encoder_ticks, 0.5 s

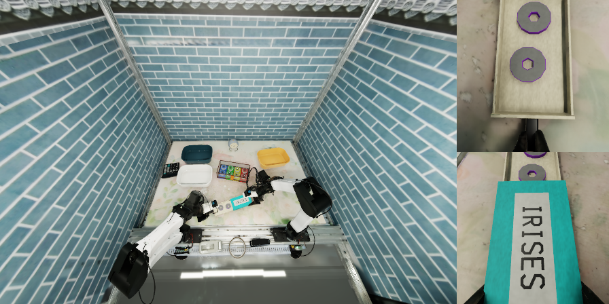R joints 26 99 43 -25 -44 -78, 201 -76 19, -20 68 -71, 96 29 2, 71. L joints -27 47 13 -29 24 40, 127 164 22, 19 -55 -82, -95 -30 -1, 9. Camera -107 61 891, 63 -1 -77, -1 -100 1
2342,3173,2542,1766,1550,1165,71,1745,2582,2195,1713,2324,2504,9

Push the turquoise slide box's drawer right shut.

2342,3173,2543,1761,1550,1159,62,1561,2777,2261,1901,2233,2330,0
